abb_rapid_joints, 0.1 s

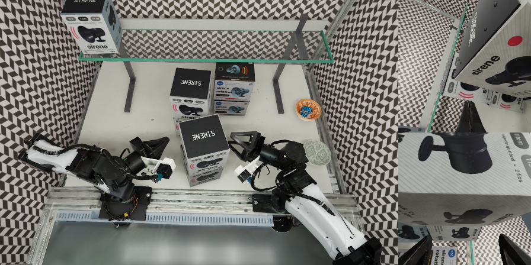R joints 32 25 14 17 -39 -92, 148 -90 255, 33 94 6, -10 -3 99, 75. L joints -105 25 40 -30 -62 53, 108 122 307, 74 -66 -13, -36 -22 -91, 0. Camera -172 3 919, 46 3 -89, 6 -100 0
T_ROB_R: MoveAbsJ [31.5,24.9,13.7,16.7,-38.8,-91.6], vmax, fine, tool0;
T_ROB_R: g_MoveTo 75.0;
T_ROB_L: MoveAbsJ [-105.3,25.3,40.0,-29.9,-62.5,53.2], vmax, fine, tool0;
T_ROB_L: g_MoveTo 0.0;

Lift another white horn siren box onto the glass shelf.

T_ROB_R: MoveAbsJ [31.6,24.9,13.7,16.7,-38.6,-91.6], vmax, fine, tool0;
T_ROB_R: g_MoveTo 75.7;
T_ROB_L: MoveAbsJ [-107.5,24.8,33.5,-29.1,-58.7,57.3], vmax, fine, tool0;
